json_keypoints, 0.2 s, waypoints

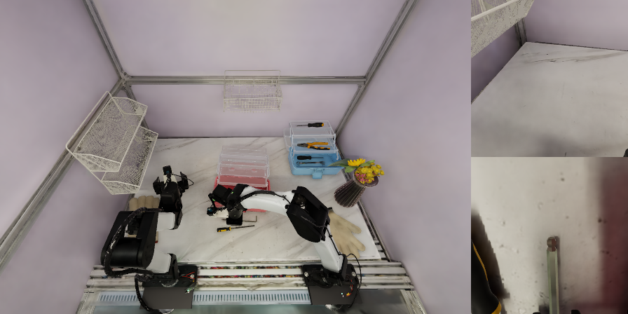R 220 63 20, 5 6 -100, 100 -6 5, 20. L 376 354 130, 90 35 -25, 33 -94 -11, 92. Camera -110 63 877, 63 -1 -78, -1 -100 1
{"right": {"points": [213.4, 56.0, 139.9, 199.9, 64.6, 19.3, 239.6, 62.3, 21.3]}, "left": {"points": [268.0, 311.6, 159.6, 395.0, 301.1, 123.5, 357.7, 406.0, 135.6]}}

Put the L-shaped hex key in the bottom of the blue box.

{"right": {"points": [213.3, 54.4, 122.4, 199.9, 62.1, 1.8, 239.4, 60.0, 3.8]}, "left": {"points": [268.0, 311.6, 159.8, 395.0, 301.1, 123.7, 357.7, 406.0, 135.8]}}
